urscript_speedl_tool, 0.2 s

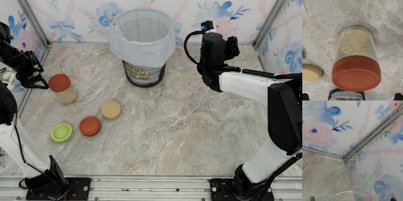R 281 479 590, 55 14 82, 67 -66 -34, 78. L -405 553 480, 28 95 15, -48 1 87, 93. Camera 714, 0 83 56, 100 0 0

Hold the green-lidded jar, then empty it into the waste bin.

speedl(in_tool([-0.232, 0.039, 0.104, -0.25, -0.08, 0.88]), a=5) # right
rq_move(87) # right
speedl(in_tool([0.000, 0.000, 0.000, 0.00, 0.00, 0.00]), a=5) # left
rq_move(0) # left
